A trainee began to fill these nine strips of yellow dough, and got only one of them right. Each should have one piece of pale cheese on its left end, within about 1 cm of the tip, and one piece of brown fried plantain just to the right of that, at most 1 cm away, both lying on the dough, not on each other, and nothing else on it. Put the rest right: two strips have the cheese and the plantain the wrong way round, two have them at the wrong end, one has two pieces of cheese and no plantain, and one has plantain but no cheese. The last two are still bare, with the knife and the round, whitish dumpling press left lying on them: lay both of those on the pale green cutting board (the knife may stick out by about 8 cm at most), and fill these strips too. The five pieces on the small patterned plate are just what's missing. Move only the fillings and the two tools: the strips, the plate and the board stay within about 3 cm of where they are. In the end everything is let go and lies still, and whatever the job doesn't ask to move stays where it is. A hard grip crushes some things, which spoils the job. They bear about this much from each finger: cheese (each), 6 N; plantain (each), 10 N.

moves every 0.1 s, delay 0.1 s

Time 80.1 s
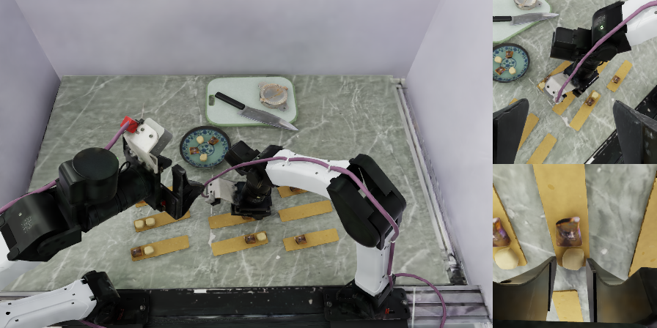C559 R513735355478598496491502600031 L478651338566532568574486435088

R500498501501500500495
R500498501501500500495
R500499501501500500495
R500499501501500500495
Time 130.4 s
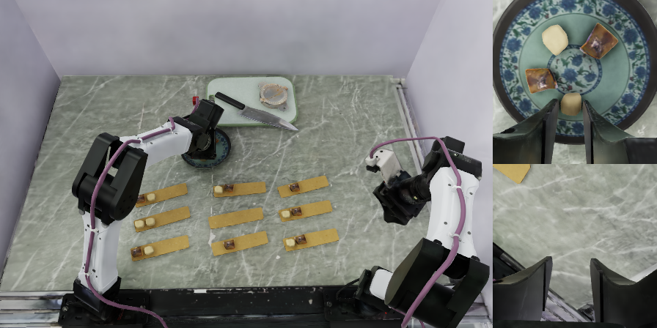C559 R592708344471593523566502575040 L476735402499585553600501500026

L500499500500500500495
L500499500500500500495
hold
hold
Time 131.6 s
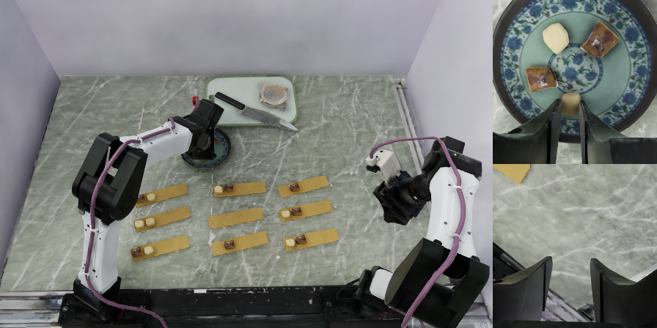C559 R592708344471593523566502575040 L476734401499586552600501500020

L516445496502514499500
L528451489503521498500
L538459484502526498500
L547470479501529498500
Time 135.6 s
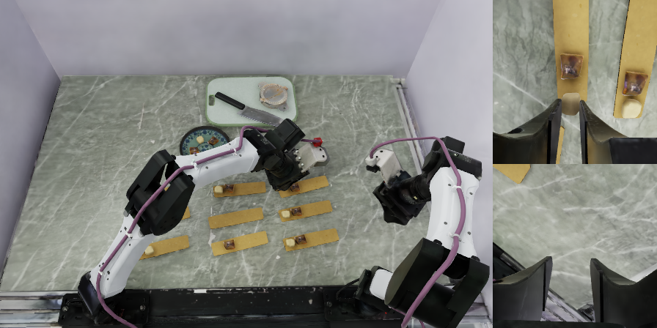C559 R592708344471593523566502575040 L536729373551585514527499404020

L498499501
L499498501
L499498501
L499498501
L499498501
L499498501
L500497501
L503501502
L506503503500501500500
L507504503
L507507503
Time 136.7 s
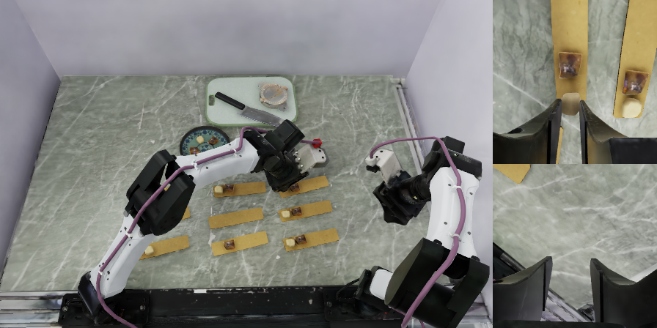C559 R592708344471593523566502575040 L535730373551585514527499404020

L506509502
L506509502
L506510503
L505510502
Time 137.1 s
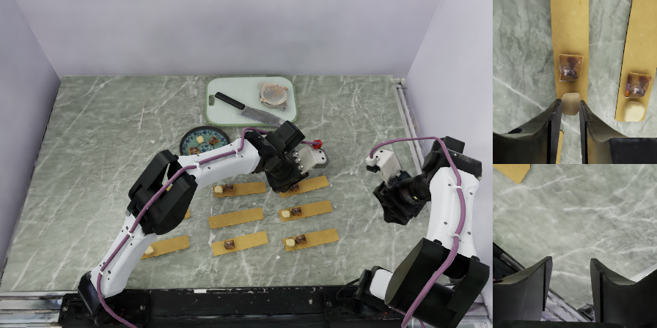C559 R592708344471593523566502575040 L536731373551585514527499404020

L504511501
L503510500
L502510499
L501510499
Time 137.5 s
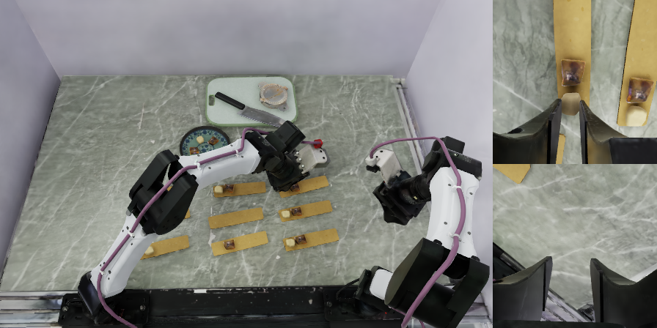C559 R592708344471593523566502575040 L536732374552584514527500404020

L501510498
L501509498
L501505499
hold
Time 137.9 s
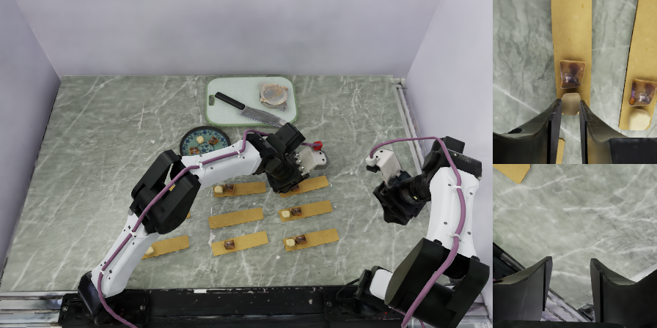C559 R592708344471593523566502575040 L536734374551585514527499404020

L502498499
L502498499
L502498499
L502498500
L502498500
L502498500
L501498500
L501498500
L501498500
L501498500501500500516
L501498500501500500516
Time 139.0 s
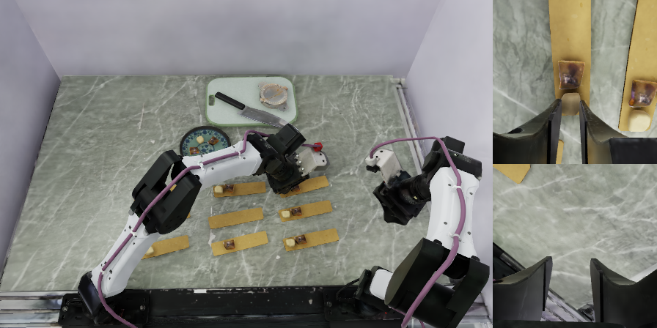C559 R592708344471593523566502575040 L536735374551585513527499404021

L500498501501500500512
L499498503
L498498504
L498498504
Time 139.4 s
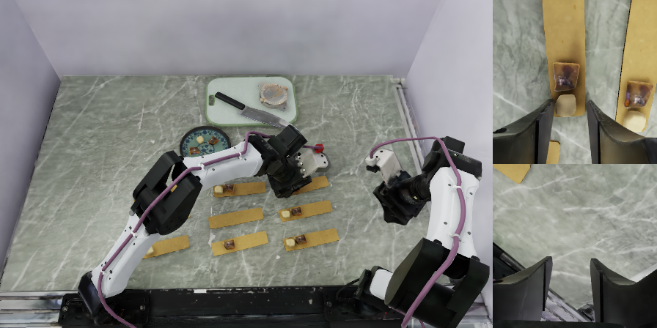C559 R592708344471593523566502575040 L537735373551585513526499403035

L499492503
L499485503
L500473502
L498463501
L485456507499494501500
L472452514499490502500
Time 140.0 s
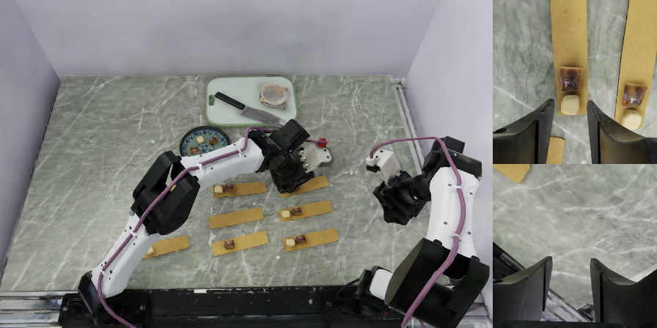C559 R592708344471593523566502575040 L539728374553584514526500403035

L459461521498486502500
L452466529499483501500
L450474532500482501500
L451484530500483501500
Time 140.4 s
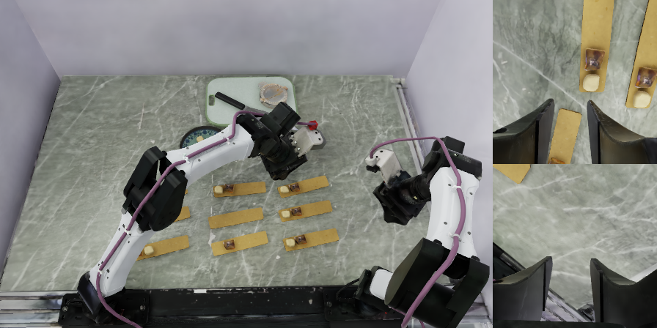C559 R592708344471593523566502575040 L530719383551584520537500407035

L451493525499484503500
L452497523498484503500
L453495526499484502500
L453492527500483501500
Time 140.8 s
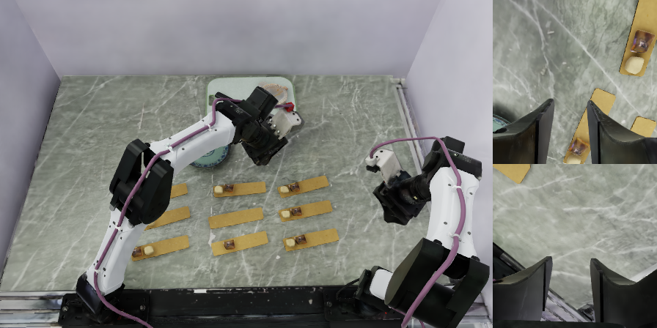C559 R592708344471593523566502575040 L519720391547585524547499412035

L454490527500483501500
L454490528501483500500
L456490528501484500500
L455491528501484500500
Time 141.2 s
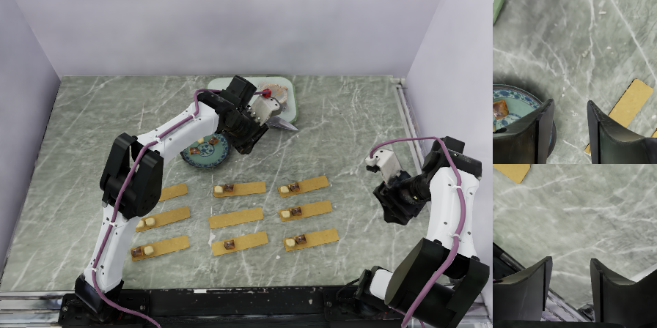C559 R592708344471593523566502575040 L505720401542585531560499420035

L456494528501484500500
L457496528501484500500
L460499527501484500500
L471499520501487501500
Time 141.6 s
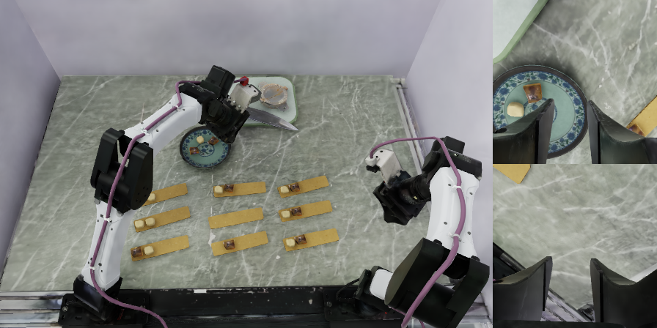C559 R592708344471593523566502575040 L493720409538585536570499429035

L477506517501489501500
L482511514501490501500
L483515514501491501500
L482519512500490501500
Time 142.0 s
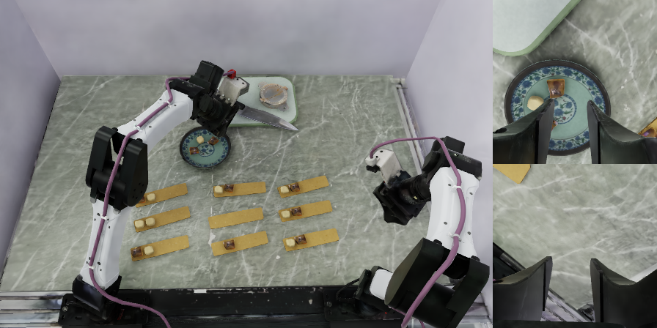C559 R592708344471593523566502575040 L489719414536584541575500434035

L482521508498491502500
L485524503497493502500
L489524500497495502500
L491524499497495502500
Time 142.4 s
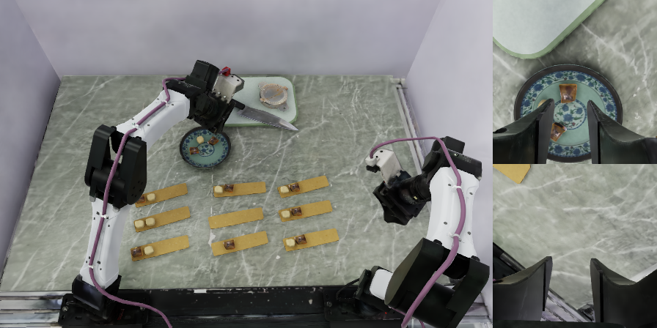C559 R592708344471593523566502575040 L487721416535583543577500436035

L491525499497495502500
L491524499497496502500
L491523498497496502500
L491520498497496502500
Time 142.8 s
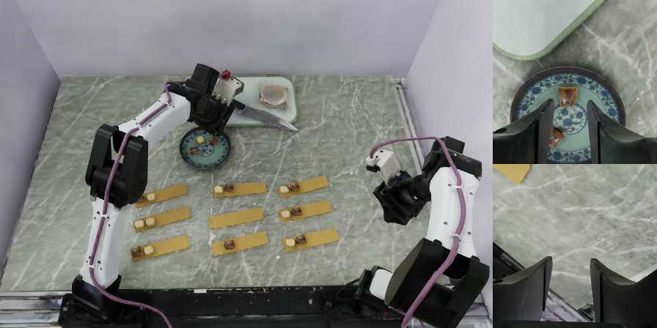C559 R592708344471593523566502575040 L487724416535583543577500437035

L491517498497496502500
L491515498497496502500
L490515497497496502500
L490515497497496502500
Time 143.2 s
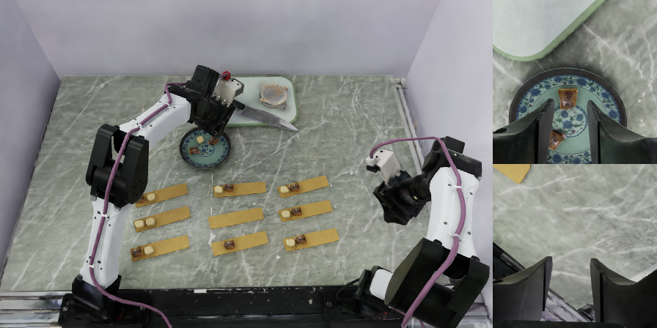C559 R592708344471593523566502575040 L487725417535583543577500437035

L490515497497496502500
L491513497497496502500
L494508500498497502500
L497504500
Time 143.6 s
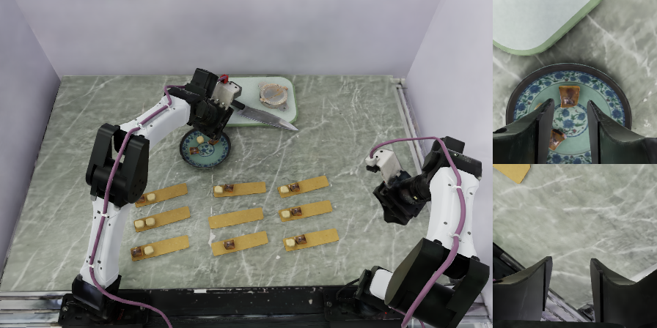C559 R592708344471593523566502575040 L485728416532585542579500439035

hold
L500498500
L501497500
L501497500
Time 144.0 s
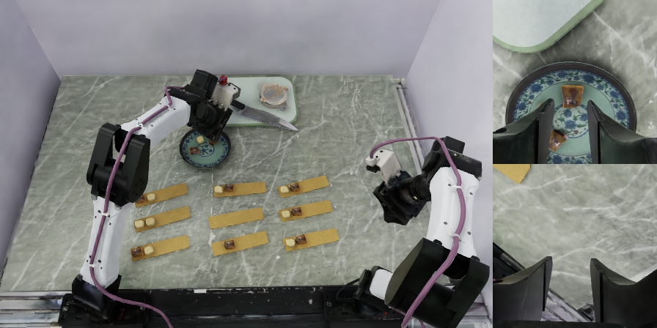C559 R592708344471593523566502575040 L484729416531585542580500440035

L501497500
L501497500
L501497500
L501497500
L501497500
L501497500
L501502500500502500500
L501505500501503499500
L501508501501504499500
L501511501501504499500
L501514500501505499500
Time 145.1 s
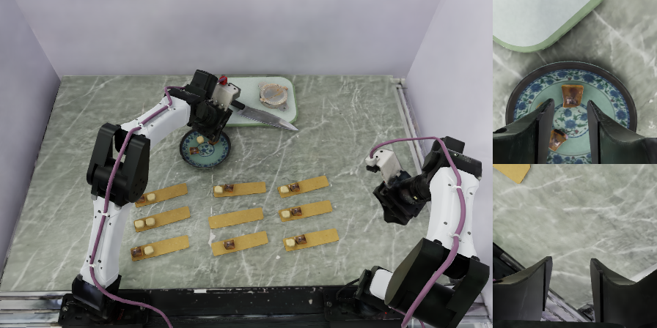C559 R592708344471593523566502575040 L484729416531585542580500439035

L501517499500505499500
L500519498499505499500
L500517498499504499500
L500514498499504499500
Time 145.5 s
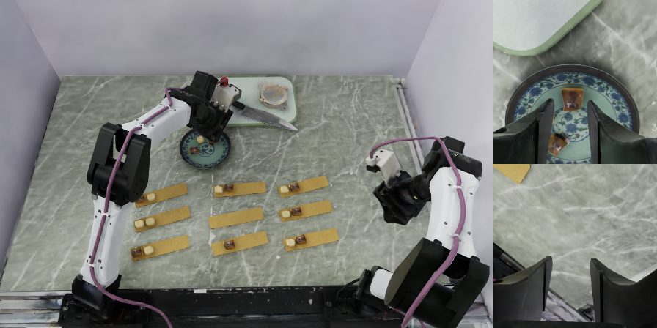C559 R592708344471593523566502575040 L484731416532585542578501438035

L500512498499503499500
L500511498499503499500
L500511498
L500511498
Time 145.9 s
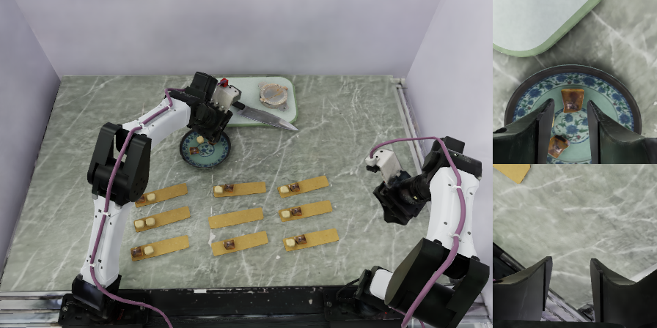C559 R592708344471593523566502575040 L484732416533585541577501437035

L500510498
L500507498
L501503500
hold
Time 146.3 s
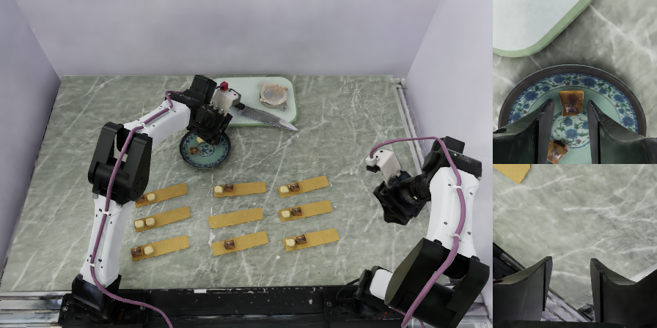C559 R592708344471593523566502575040 L484734416534585540576499435035

hold
hold
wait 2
L500499500500500500495
L500499500500500500495
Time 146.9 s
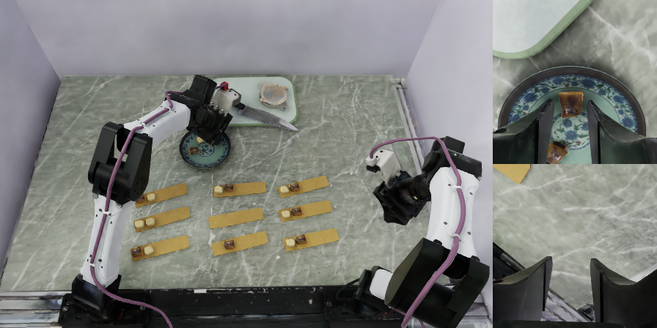C559 R592708344471593523566502575040 L484734416535585540576499435034

L500499500500500500495
L500499500500500500495
L500499500500500500495
L500499500500500500495
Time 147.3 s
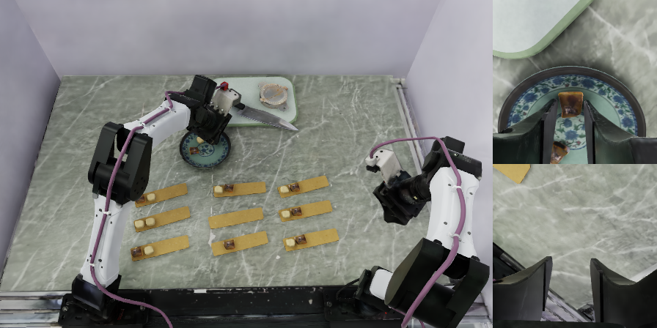C559 R592708344471593523566502575040 L484734416535585540576499435028

L500499500500500500495
L500499500500500500495
L500499500500500500495
hold
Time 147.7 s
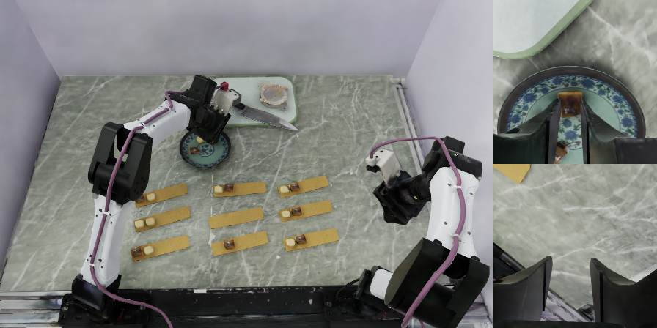C559 R592708344471593523566502575040 L485734416535585540576499435022

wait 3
L499493500
L499487500
L499475500
L500462500
L503450489502505500500
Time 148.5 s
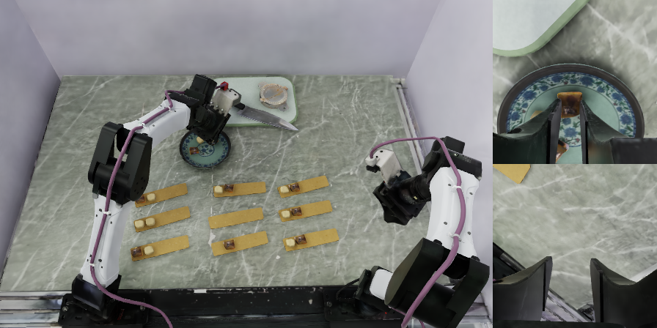C559 R592708344471593523566502575040 L484733415534586539576499435020

L505444476502510500500
L507452460501514500500
L510460451502516499500
L513475444501517499500
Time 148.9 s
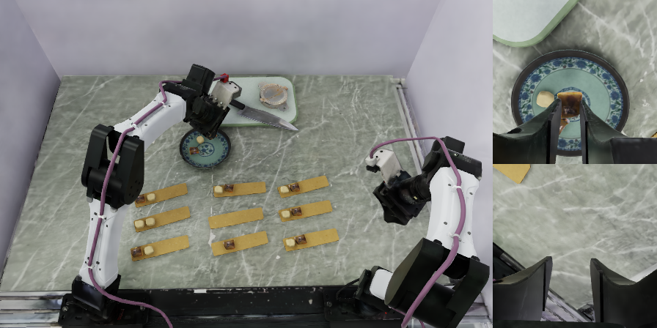C559 R592708344471593523566502575040 L484722412536585538572500431020

L516487442500518499500
L517490446500518499500
L517489452502517498500
L517486454504517497500
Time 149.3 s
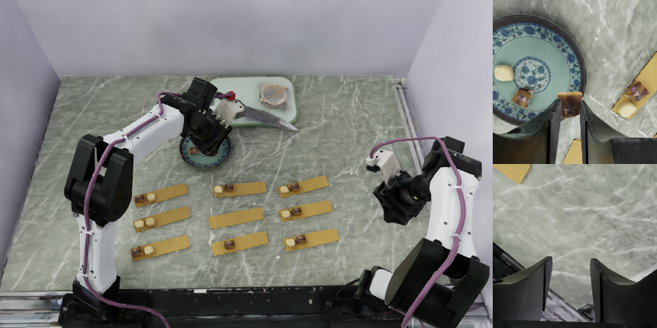C559 R592708344471593523566502575040 L486721394540587528560498420020

L517485453504517496500
L517485454504517496500
L517487454504517496500
L517489453504517496500
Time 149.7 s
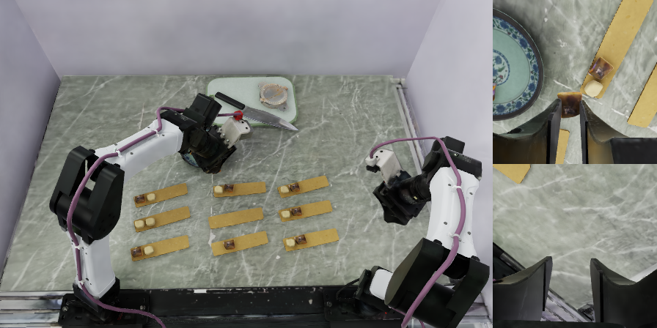C559 R592708344471593523566502575040 L489719378545587522546498411020

L516492452503517497500
L516496452503517497500
L515500453503517496500
L513503456502516496500
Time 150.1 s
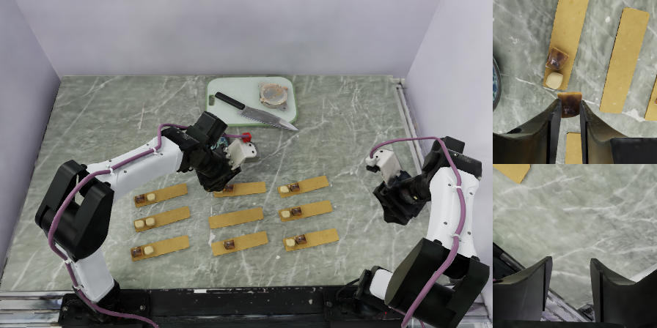C559 R592708344471593523566502575040 L492720366547587516534499406020

L511501469502512496500
L511503478502510496500
L510506483503509496500
L508510482502509497500
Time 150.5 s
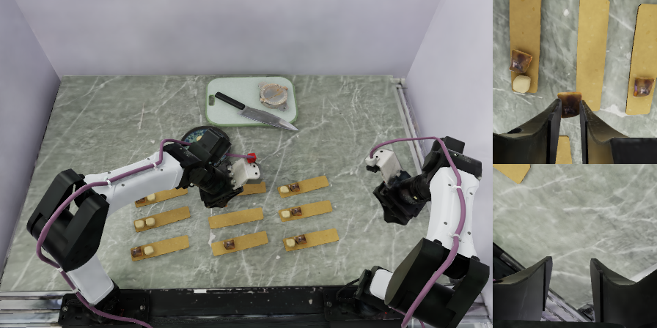C559 R592708344471593523566502575040 L494723357549586510523498403020

L508508483502508497500
L508502488502507496500
L508501492502505496500
L507502494502504496500
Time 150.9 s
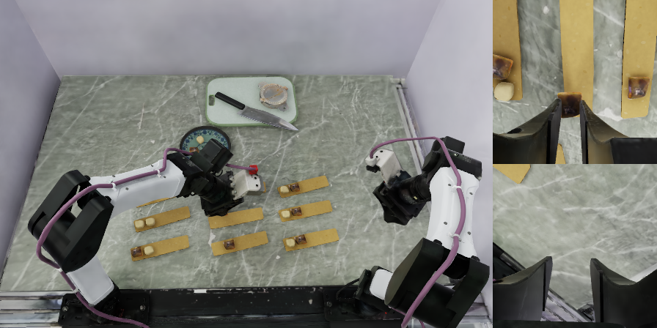C559 R592708344471593523566502575040 L494727353549587508518498402020

L506504494501503497500
L505506494501503497500
L505507494501503497500
L505508493500503498500
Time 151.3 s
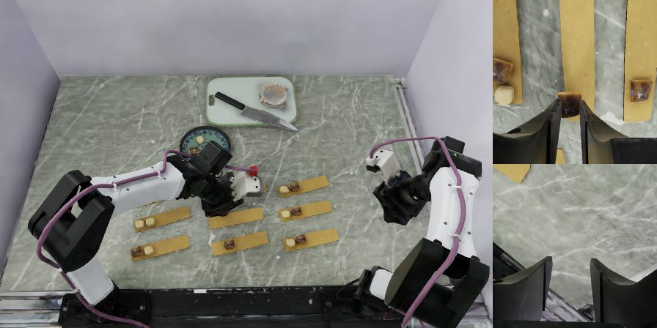C559 R592708344471593523566502575040 L495728353551586508517500401020

L504506493500503498500
L505504493499502498500
L504504493
L504504492
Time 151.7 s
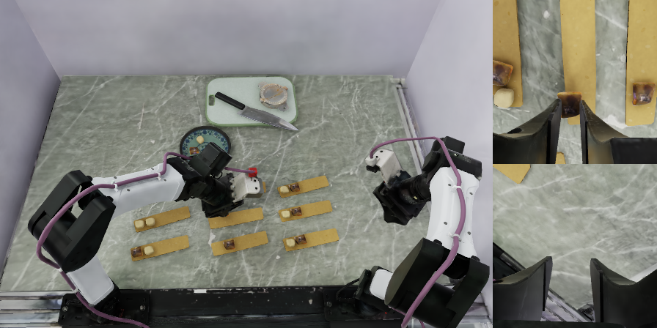C559 R592708344471593523566502575040 L495729353552585509517501401020

L503504492
L503504492
L502503493
L502502495
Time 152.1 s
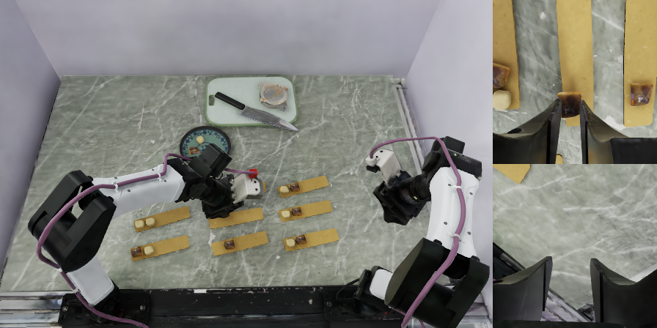C559 R592708344471593523566502575040 L496729352552585508516500401020

L501501498
hold
hold
hold
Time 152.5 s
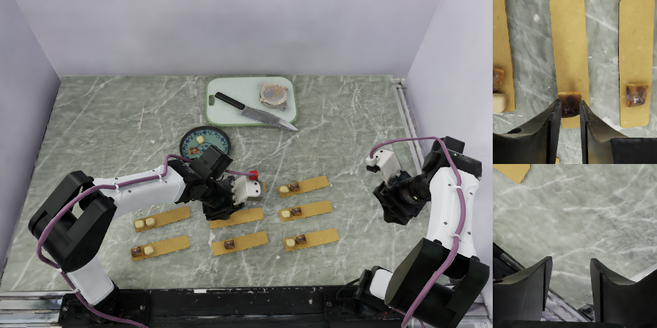C559 R592708344471593523566502575040 L496730352553584507515499401020

L500504499
L500507499
L500510499500501501500
L501510500
L502509501
L502508501
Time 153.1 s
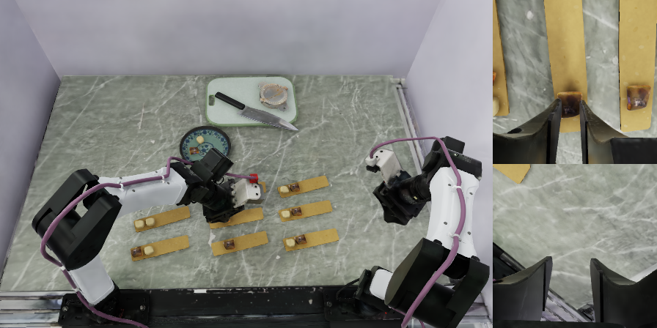C559 R592708344471593523566502575040 L496733351552585506514498401020

L502504502
L501502502
L501499503
L500499502
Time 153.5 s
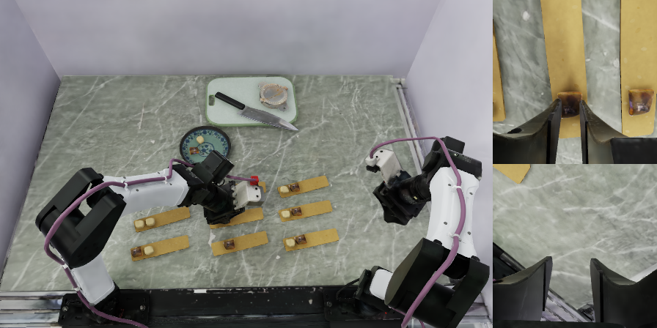C559 R592708344471593523566502575040 L496734351552585506514498401020

hold
hold
L500499501501500500515
L500499501501500500515
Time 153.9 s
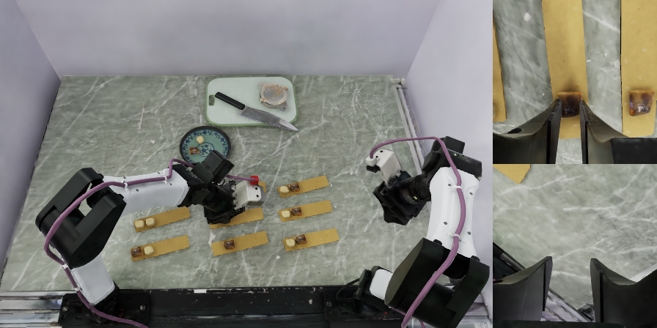C559 R592708344471593523566502575040 L496734351553585506514498401022

L500499501501500500512
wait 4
L499493501
L500487501
L500475501
L500463501
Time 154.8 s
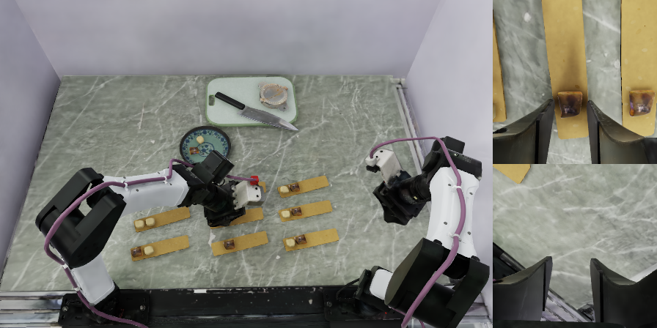C559 R592708344471593523566502575040 L496734351552585506514498401035

L496453518502495499500
L492448534502489499500
L485462544501486500500
L478477548499484501500
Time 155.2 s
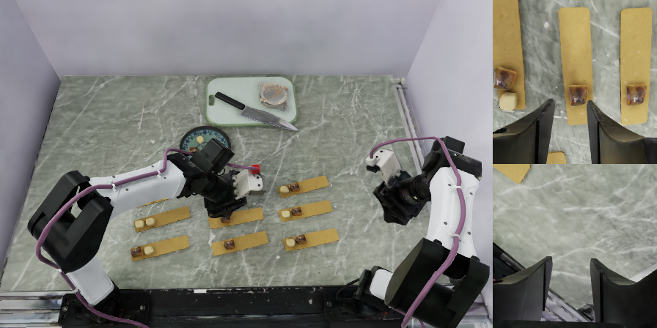C559 R592708344471593523566502575040 L497724355554584509517500401035

L477490544498484502500
L478499542496485503500
L480500544497485503500
L482497546498485502500
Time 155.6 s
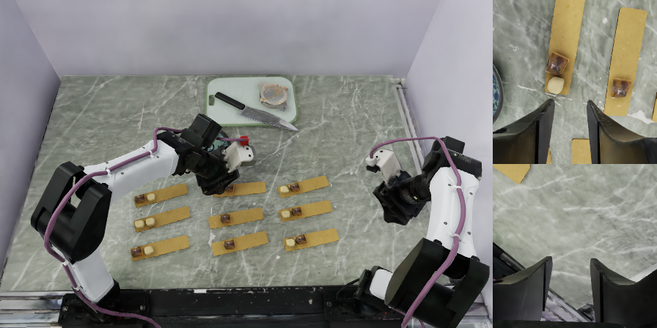C559 R592708344471593523566502575040 L491720369552584517530500405035

L481495548499485501500
L481495548499484501500
L481495547499484501500
L480496547499484501500
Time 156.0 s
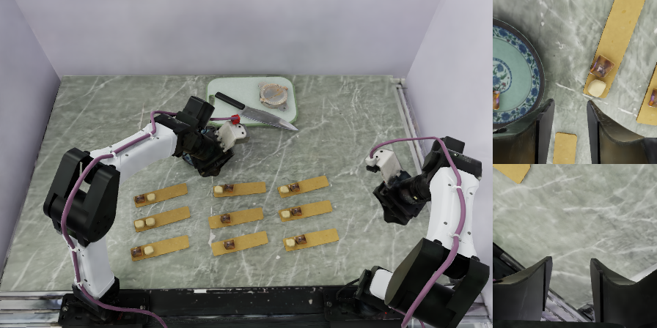C559 R592708344471593523566502575040 L487720383549584523542500409035

L480497547498484501500
L479497547498484501500
L478498547498484501500
L478500546498484501500
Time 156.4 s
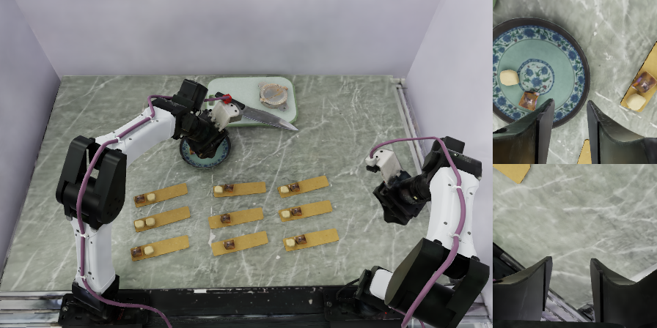C559 R592708344471593523566502575040 L482721399546584530555500416035

L479500542498485501500
L483500530498488501500
L484503524498489501500
L486504520498490501500
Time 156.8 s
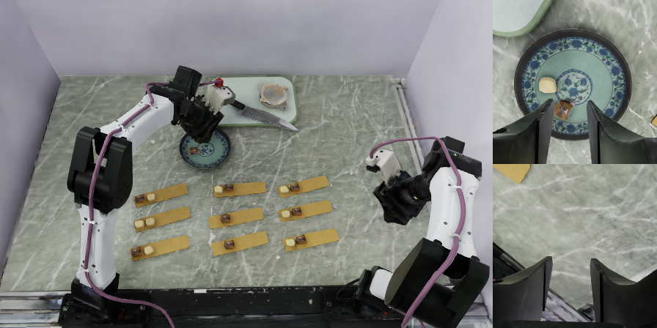C559 R592708344471593523566502575040 L479722410542584534563500422035

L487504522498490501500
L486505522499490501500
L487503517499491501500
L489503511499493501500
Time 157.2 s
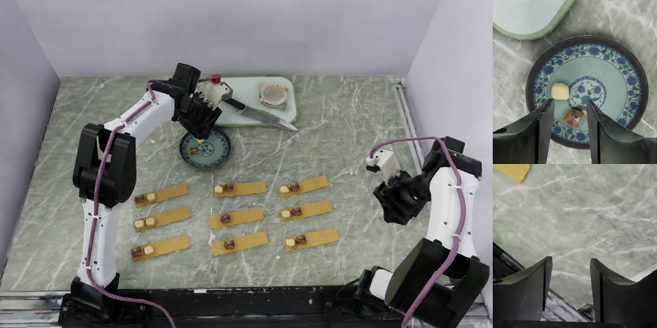C559 R592708344471593523566502575040 L477725414540585535567500426035

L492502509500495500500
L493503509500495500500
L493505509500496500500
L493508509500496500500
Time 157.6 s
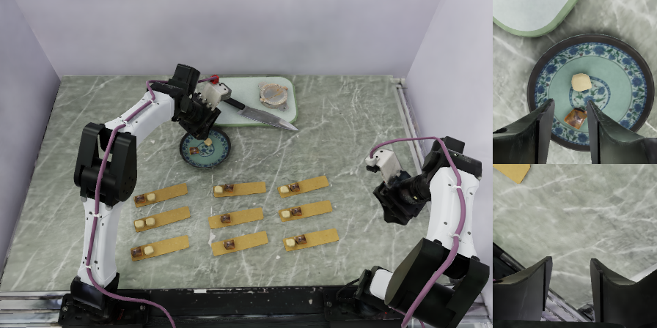C559 R592708344471593523566502575040 L477726414539585535568499427035

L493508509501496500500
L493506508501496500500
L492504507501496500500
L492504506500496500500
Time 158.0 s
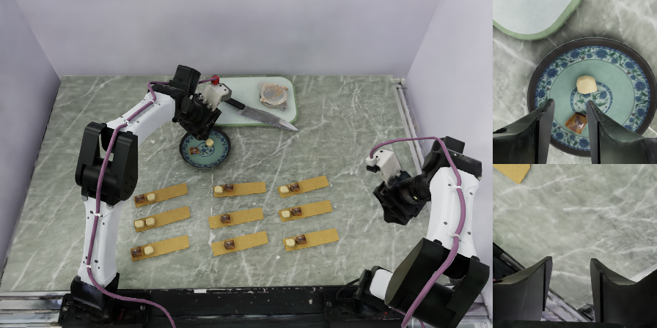C559 R592708344471593523566502575040 L477727415539585536568499427035

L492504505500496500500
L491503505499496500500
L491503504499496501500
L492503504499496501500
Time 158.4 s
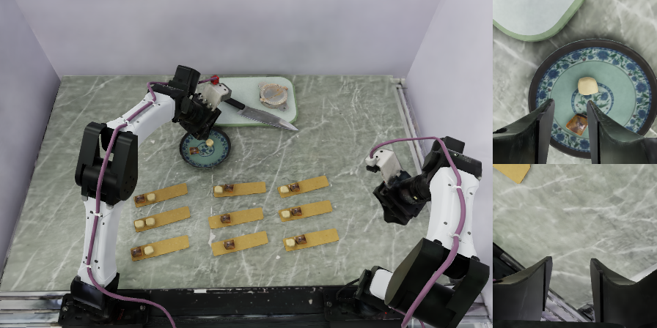C559 R592708344471593523566502575040 L477727416539584536568500427035

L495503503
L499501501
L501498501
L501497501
